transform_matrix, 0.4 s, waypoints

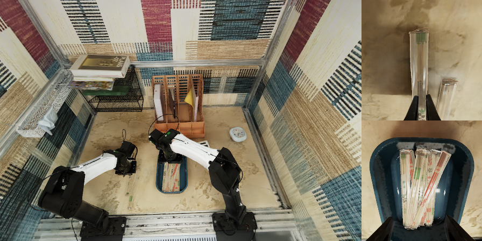R 265 -13 119, 10 1 -100, -1 -100 -1, 69. L 259 224 22, 15 2 -99, 1 -100 -1, 9. Camera -112 -59 915, 63 -1 -77, -3 -100 -1
right matrix: 0.995 -0.008 0.097 0.265 -0.009 -1.000 0.005 -0.013 0.097 -0.006 -0.995 0.119; gripper: 0.069
left matrix: 0.989 0.011 0.149 0.259 0.009 -1.000 0.015 0.224 0.150 -0.014 -0.989 0.022; gripper: 0.009

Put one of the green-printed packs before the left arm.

right matrix: 0.995 -0.013 0.097 0.264 -0.012 -1.000 -0.009 -0.015 0.097 0.008 -0.995 0.117; gripper: 0.070
left matrix: 0.986 0.007 0.166 0.263 0.007 -1.000 0.002 0.225 0.166 -0.001 -0.986 0.018; gripper: 0.000
